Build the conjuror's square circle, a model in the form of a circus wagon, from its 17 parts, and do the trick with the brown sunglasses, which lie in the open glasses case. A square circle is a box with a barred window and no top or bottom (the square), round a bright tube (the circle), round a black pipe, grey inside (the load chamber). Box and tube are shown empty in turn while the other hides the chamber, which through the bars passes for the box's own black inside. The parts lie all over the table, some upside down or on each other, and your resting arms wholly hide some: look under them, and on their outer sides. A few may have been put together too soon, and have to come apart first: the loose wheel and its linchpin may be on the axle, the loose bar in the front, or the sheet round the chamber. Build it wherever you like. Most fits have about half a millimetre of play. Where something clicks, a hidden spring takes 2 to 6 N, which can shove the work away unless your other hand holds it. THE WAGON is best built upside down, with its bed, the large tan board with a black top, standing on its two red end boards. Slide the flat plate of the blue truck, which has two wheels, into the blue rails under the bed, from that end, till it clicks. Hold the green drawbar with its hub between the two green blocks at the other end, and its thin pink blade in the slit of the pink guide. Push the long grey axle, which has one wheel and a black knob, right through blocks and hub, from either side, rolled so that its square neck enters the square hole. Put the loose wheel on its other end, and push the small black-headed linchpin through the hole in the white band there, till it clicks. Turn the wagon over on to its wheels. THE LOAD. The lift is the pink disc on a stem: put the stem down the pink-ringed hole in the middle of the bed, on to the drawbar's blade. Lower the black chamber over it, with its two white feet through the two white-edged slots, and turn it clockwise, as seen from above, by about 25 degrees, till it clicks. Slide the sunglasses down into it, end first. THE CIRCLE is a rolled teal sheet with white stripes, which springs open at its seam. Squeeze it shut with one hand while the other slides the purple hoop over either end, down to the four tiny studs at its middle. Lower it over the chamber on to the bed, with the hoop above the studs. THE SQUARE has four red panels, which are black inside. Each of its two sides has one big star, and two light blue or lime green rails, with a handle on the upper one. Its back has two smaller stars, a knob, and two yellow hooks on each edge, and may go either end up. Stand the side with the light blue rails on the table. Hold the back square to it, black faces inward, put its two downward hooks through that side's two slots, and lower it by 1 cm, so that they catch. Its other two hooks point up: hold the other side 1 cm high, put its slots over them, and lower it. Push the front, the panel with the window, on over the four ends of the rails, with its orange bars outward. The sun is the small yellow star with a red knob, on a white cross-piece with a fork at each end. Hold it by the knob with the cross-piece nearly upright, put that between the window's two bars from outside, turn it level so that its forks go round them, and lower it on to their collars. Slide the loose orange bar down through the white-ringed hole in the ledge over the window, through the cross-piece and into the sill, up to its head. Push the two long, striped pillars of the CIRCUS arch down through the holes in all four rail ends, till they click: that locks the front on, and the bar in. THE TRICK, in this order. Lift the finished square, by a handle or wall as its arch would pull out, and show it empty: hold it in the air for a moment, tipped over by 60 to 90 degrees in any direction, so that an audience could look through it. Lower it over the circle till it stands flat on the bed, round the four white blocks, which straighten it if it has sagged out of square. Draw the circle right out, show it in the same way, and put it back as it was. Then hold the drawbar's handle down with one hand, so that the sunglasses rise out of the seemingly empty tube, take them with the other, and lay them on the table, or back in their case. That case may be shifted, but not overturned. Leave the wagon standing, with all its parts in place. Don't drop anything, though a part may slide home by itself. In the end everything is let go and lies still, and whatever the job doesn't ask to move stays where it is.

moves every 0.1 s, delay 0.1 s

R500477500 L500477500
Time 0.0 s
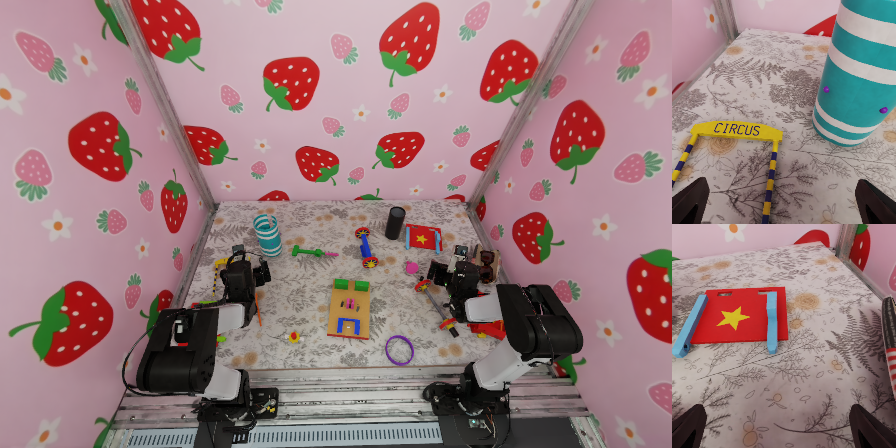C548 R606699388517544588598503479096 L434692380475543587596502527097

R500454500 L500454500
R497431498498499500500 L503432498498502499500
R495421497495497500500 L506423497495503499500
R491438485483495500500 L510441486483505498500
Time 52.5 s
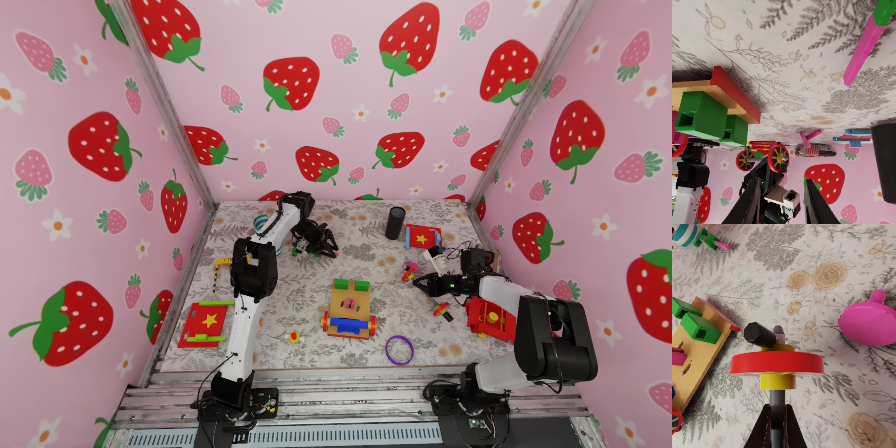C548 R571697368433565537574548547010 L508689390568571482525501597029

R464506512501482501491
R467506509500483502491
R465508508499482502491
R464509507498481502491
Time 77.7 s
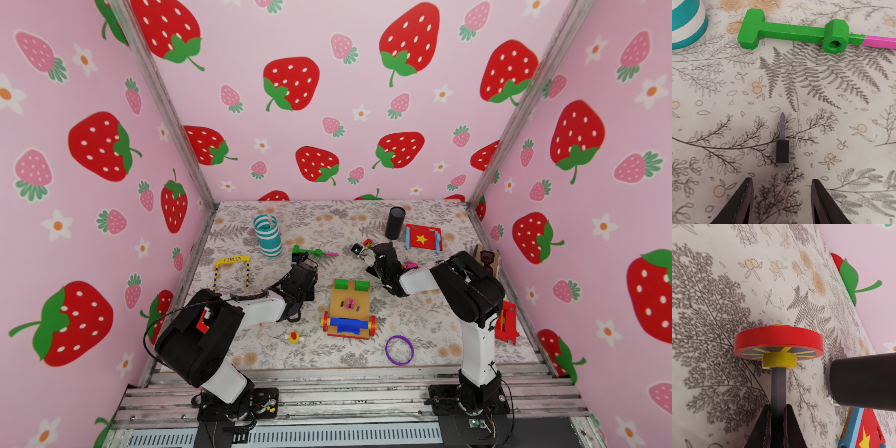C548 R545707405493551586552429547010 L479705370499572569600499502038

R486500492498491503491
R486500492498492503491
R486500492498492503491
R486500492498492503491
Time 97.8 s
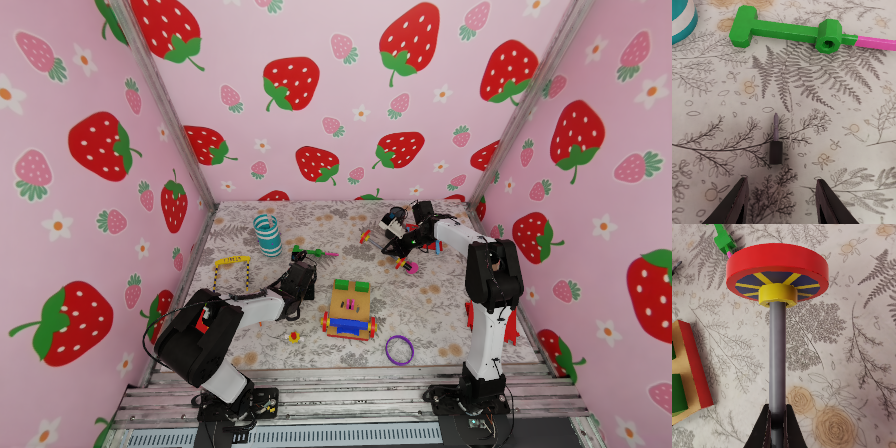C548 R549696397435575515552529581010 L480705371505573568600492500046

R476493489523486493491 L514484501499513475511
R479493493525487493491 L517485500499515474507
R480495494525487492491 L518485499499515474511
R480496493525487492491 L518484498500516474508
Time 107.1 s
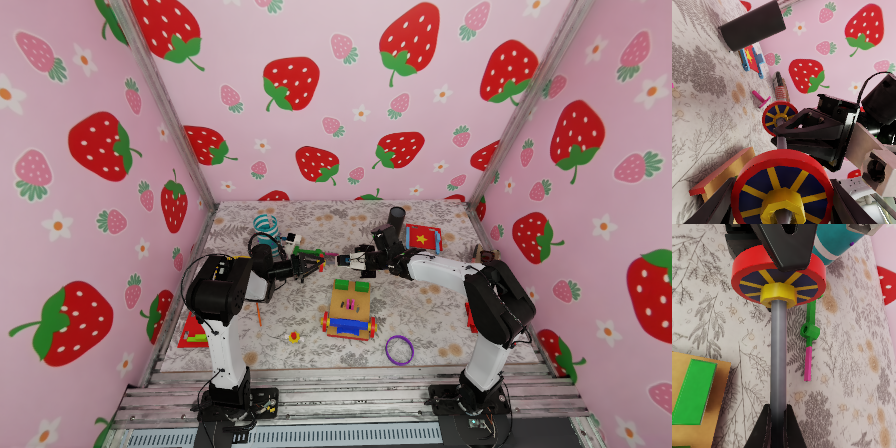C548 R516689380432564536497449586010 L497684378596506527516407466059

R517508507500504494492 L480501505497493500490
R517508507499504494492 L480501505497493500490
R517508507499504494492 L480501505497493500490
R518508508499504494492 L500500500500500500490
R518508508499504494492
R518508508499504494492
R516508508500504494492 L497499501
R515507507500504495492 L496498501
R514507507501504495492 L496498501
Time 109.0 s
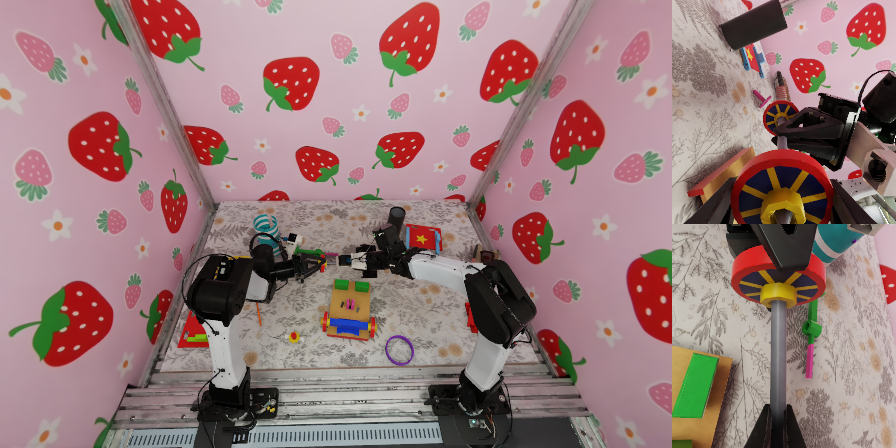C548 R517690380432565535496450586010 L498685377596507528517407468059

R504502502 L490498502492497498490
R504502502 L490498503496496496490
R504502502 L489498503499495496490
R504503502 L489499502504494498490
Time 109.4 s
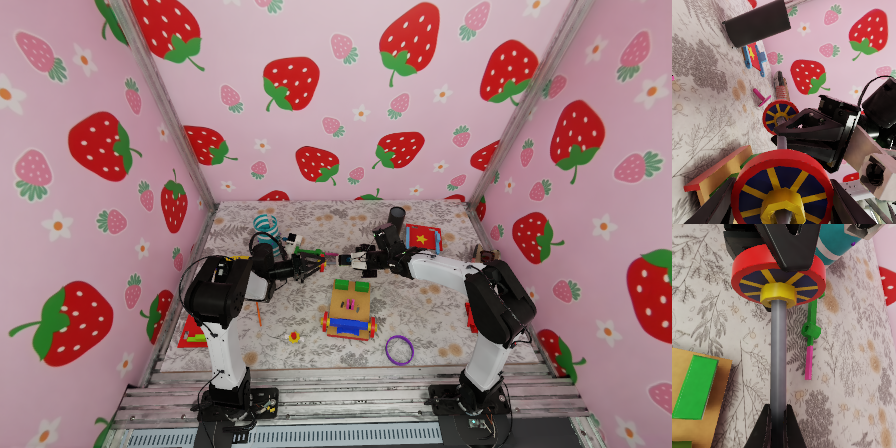C548 R516689380432564535496449586010 L497684377596508528516405472059

R504503502 L488499502508494500490
R505503502499503499492 L488499503511495502490
R505503503498504499491 L488499504513496504490
R505503503498504500491 L487499504512497505490
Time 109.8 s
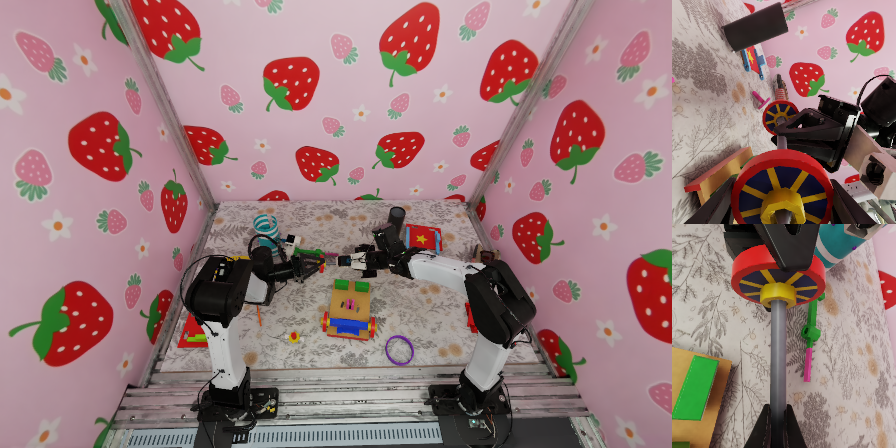C548 R516689380431564535494448585010 L497684377595506530516407467059

R505503503498504500491 L487499504511498506490
R505503503498504500491 L487498504505499503490
R505503503498504500491 L486497505501499501490
R505503503498504499492 L485498505496498499490
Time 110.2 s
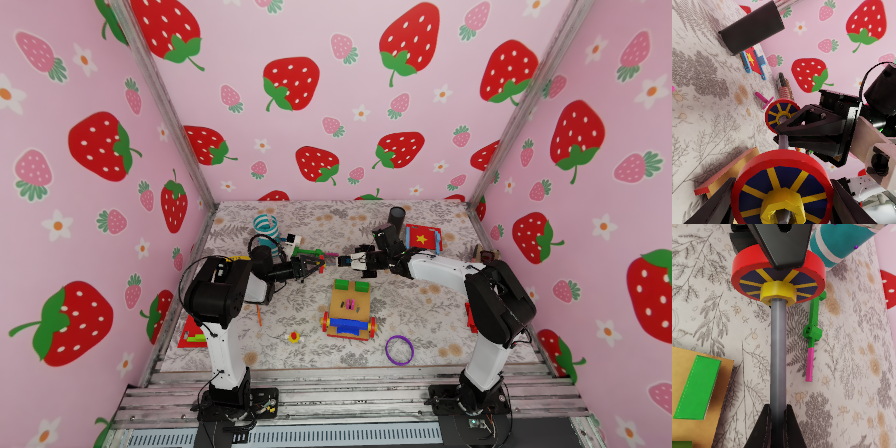C548 R516689380432564534494449586010 L497684376595507529519410460059

R506503503498504499492 L485498504493496498490
R506504503498504499492 L485498504494496498490
R506503504499504499492 L485498504495496498490
R506503504499504499492 L485498505496496499490
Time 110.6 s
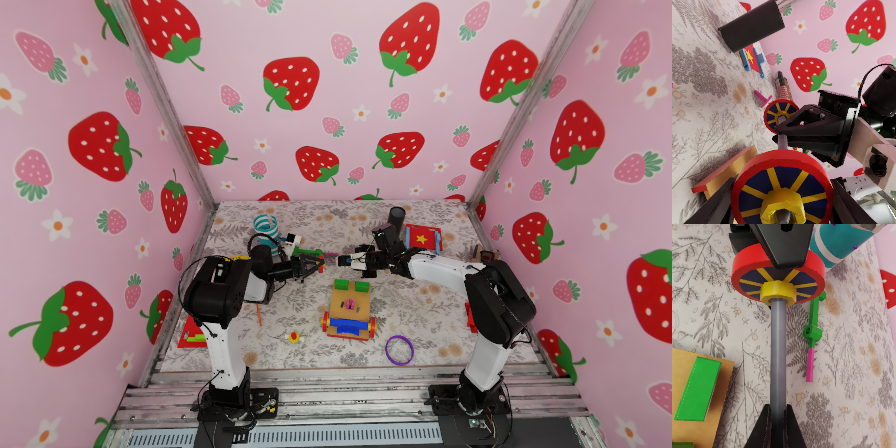C548 R516689380431564534495449586010 L496684376596507528518409463059

R506504504499504499492 L485499505497496499490
R506504504499504499492 L485499505497496499490
R506504504499504498492 L485499505498496499490
R506504504499504498492 L485499505498496499490
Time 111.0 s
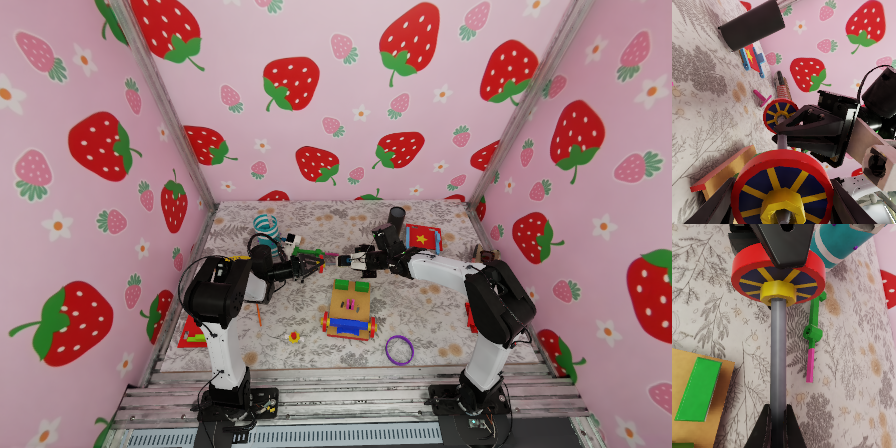C548 R516689380431564534495449586010 L496684376596507528517408464059

R507504504499504498492 L486499505498496499490
R507504504499504499492 L486499505498495499490
R506503504499504499492 L486499505498496499490
R506504504499504498492 L486499505499496500490
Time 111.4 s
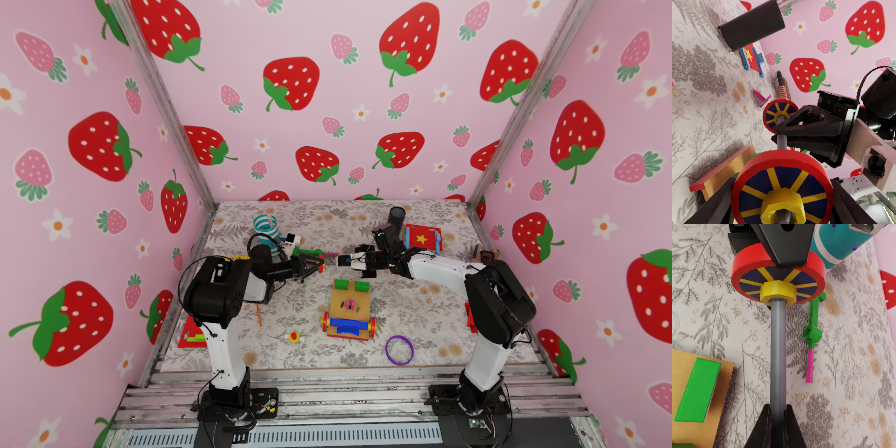C548 R516689380431564534495449586010 L496684376596507528517408465059

R507504504499504498492 L486499505499496500490
R507504504499504498492 L486499505499496500490
R505502503500502499492 L491499503500495500490
R503501502 L495498502501495500490
R503501502500501499492 L495498502501494500490
R503501502 L495498503501495500490
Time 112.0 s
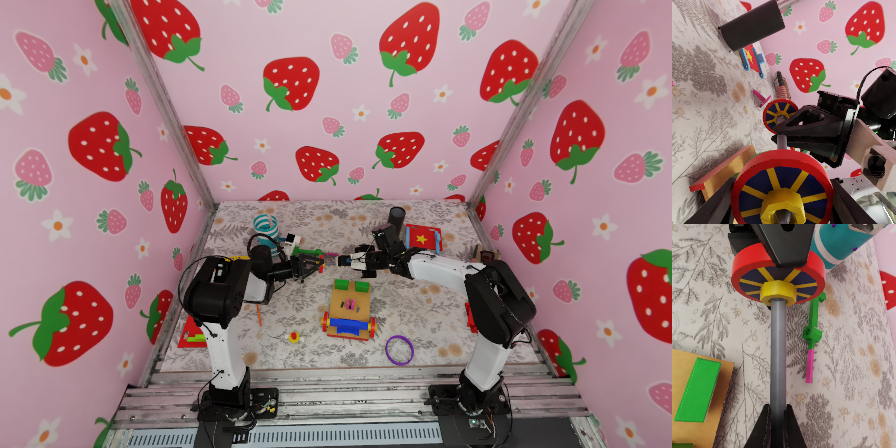C548 R516689380431564534495449586010 L496684376596507528517408464059

R503501502 L495497503500495500490
R503501503 L493497503497496500490
R503501503 L491497504493497501490
R503501503 L491497504492497499490
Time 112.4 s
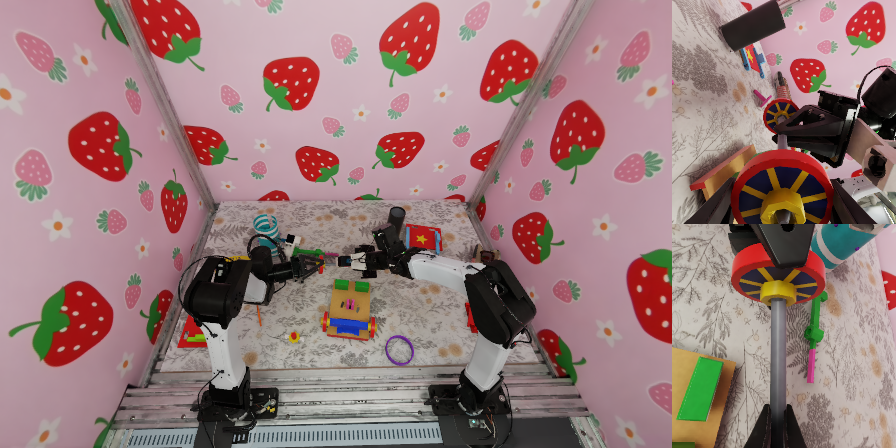C548 R516689379431564533494449586010 L496684376596507529517408465059

R503501503 L490497504492497497490
R504501503 L489497504496496496490
R503501503 L489497504499494496490
R504502502 L488498504504494498490
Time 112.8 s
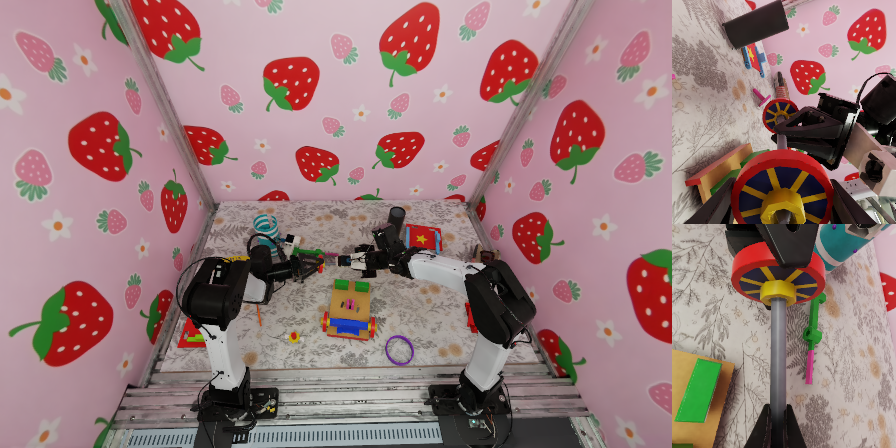C548 R515689380431564533494449586010 L496684376595507529516406470059

R504502502 L488498503508493500490
R505503502499503500491 L488498504511494503490
R505503503498504500491 L487498504513495505490
R505503503498504500491 L487498505513497506490
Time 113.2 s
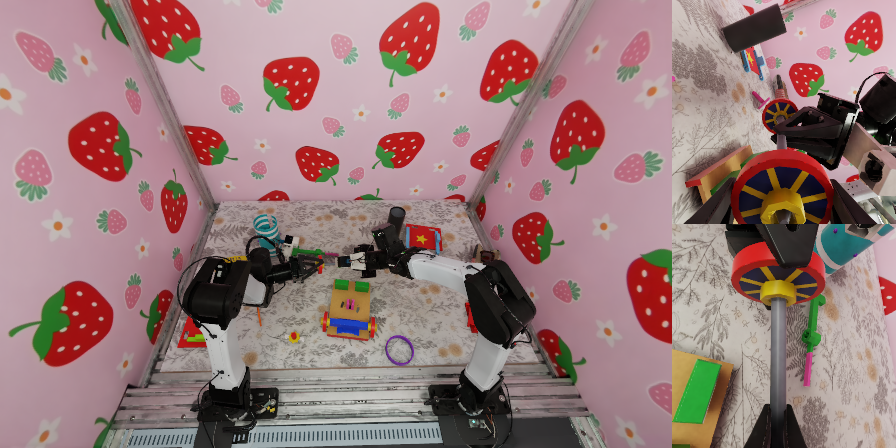C548 R515689379430564533493447585010 L496684376595506531517407467059

R506504502497504500491 L486498504510498506490
R498501498498502501491 L492496501506501503490
R487496493499498504491 L501494497502504501490
R484494492500496505491 L503495496498503498490
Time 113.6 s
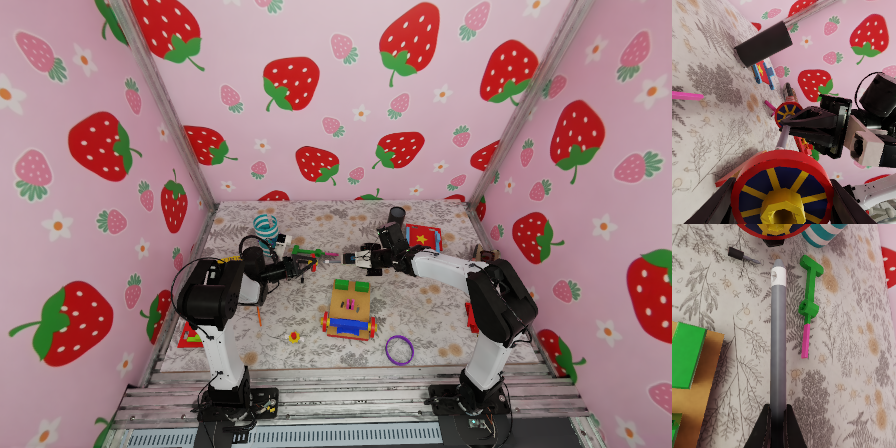C548 R522691383437568537497449586010 L490685378593508535522410461059

R485494493500496505491 L503494497495501497490
R488494495500497505491 L503494497496501497490
R492495497500498504491 L503495497498501498490
R495496499501498503491 L503495497
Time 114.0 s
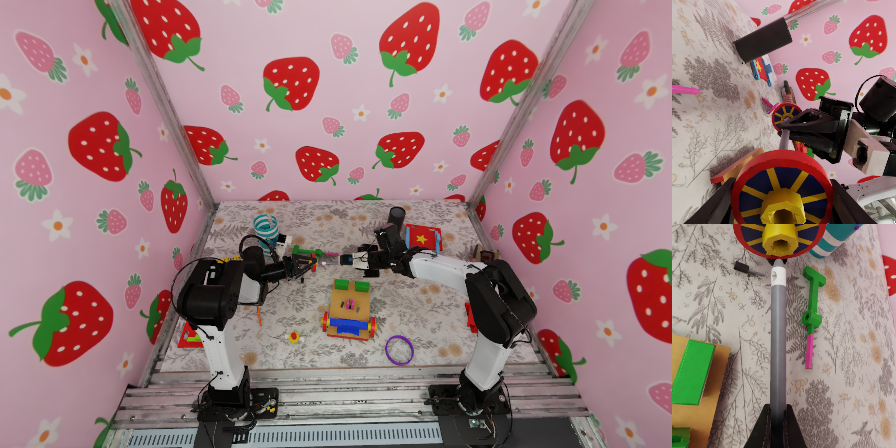C548 R519691381434566536497450586010 L490684378594508534520409465059

R498498499 L503495497
L503495497
L503495497
L503496497
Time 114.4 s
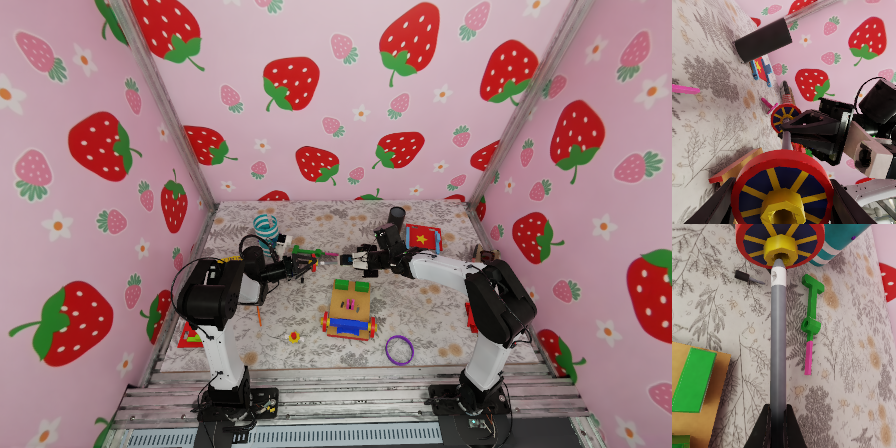C548 R518690381432565535497450586010 L490684378594508534520408466059

L503496497
L502497498
L501498498
hold
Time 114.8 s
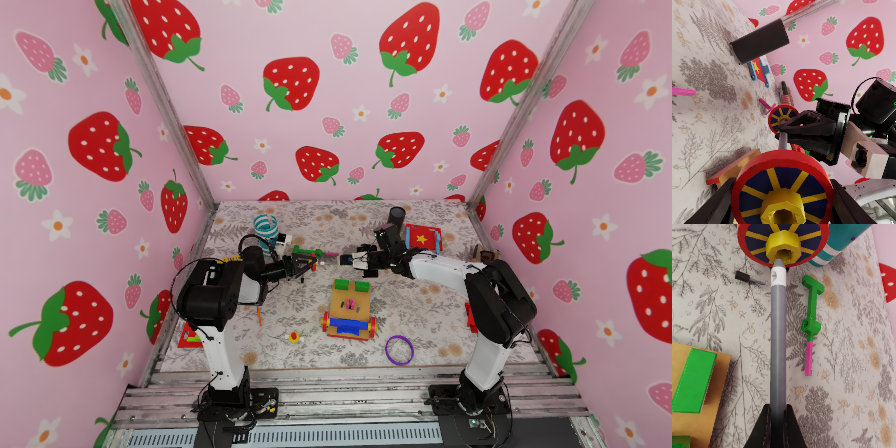C548 R517690381432565535497449586010 L490683377594507534519409465059

hold
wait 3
L497499500
L494498500
L491498501500499500490
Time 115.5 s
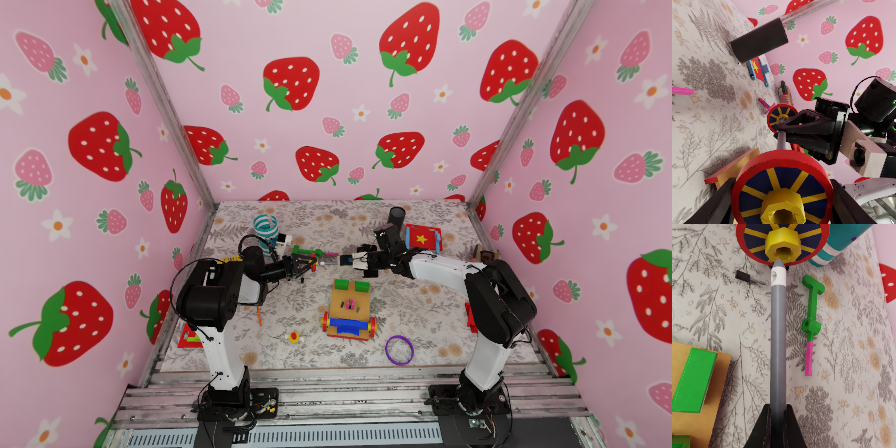C548 R518690381432565535496449586010 L490683377594506534519409464059

L493500501
L491502501
L491502500
L493502500
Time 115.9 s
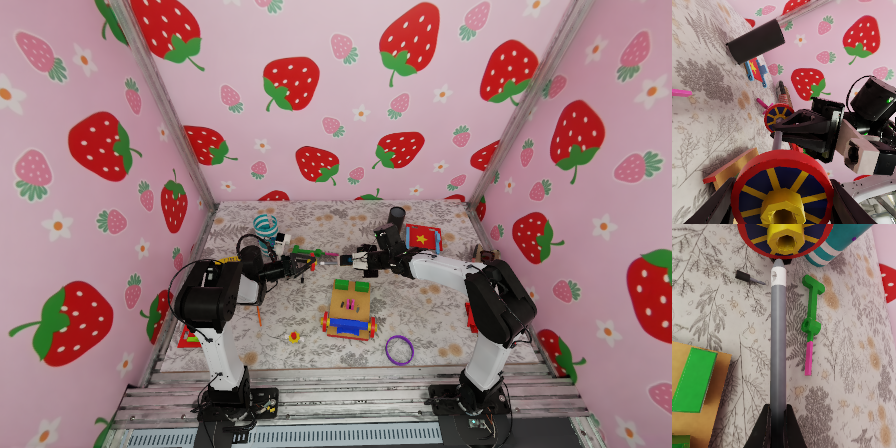C548 R518690381432565535496449586010 L489682377594506534519409464059

L497502500
L499503500
L499504501
L498503501
L497503502
L497503502
L498503502
L499503501
L499503501
